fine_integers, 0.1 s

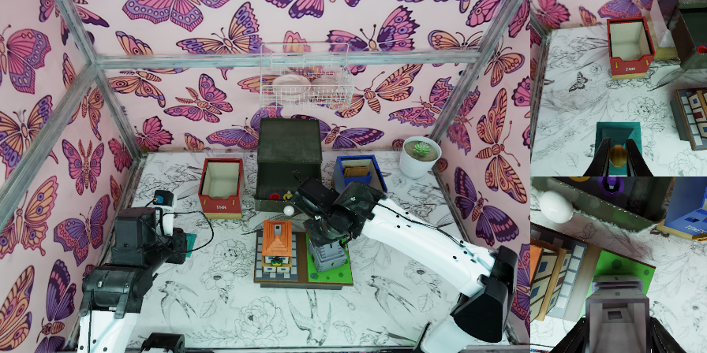R 262 -75 220, 39 -4 -92, 29 -94 17, 55. L 233 281 274, 74 -9 -66, -13 -99 -1, 13. Camera -123 71 906, 64 0 -77, -1 -100 -1
26176,-7532,22024,29370,4900,5816,5482,23274,28106,27442,28166,-1934,12702,1288

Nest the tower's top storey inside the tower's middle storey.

26430,-7303,22200,30108,4706,7021,4926,23280,28106,27428,28169,-1949,12701,684
